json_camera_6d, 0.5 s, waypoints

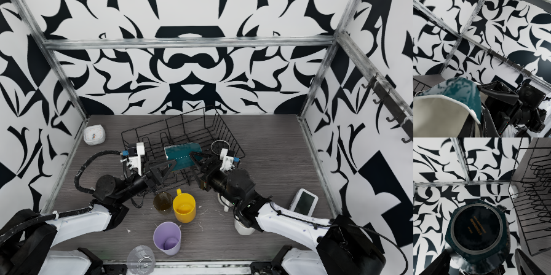R -41 79 742, -75 -51 43, 0 64 77, 77. L -106 77 708, 86 -51 7, 25 30 -92, 7. Camera 889, 0 -63 -78
{"right": {"position": [-0.041, 0.079, 0.742], "rotation": [0.666, -0.571, 0.479, 0.001, 0.643, 0.766], "gripper": 0.077}, "left": {"position": [-0.106, 0.077, 0.708], "rotation": [-0.450, -0.805, -0.385, 0.252, 0.300, -0.920], "gripper": 0.007}}

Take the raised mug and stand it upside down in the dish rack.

{"right": {"position": [-0.044, 0.070, 0.742], "rotation": [0.679, -0.561, 0.474, -0.009, 0.639, 0.769], "gripper": 0.029}, "left": {"position": [-0.099, 0.086, 0.697], "rotation": [-0.418, -0.822, -0.386, 0.196, 0.334, -0.922], "gripper": 0.000}}
